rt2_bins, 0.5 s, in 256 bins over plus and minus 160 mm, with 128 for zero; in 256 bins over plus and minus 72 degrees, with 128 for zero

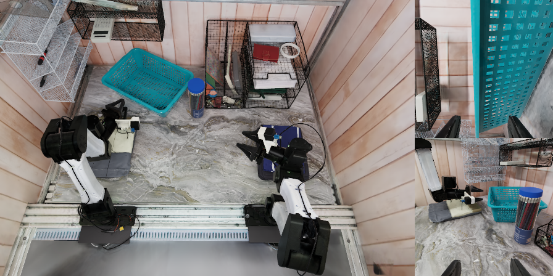R 223 -183 204, 45 89 0, 89 -45 -1, 46. L 435 295 99, 94 -34 -8, -8 2 -100, 44. Camera -169 -47 950, 47 -1 -88, 0 -100 2

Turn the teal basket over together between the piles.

0 128 128 129 128 128 128 119 134 126 126 127 128 128 121
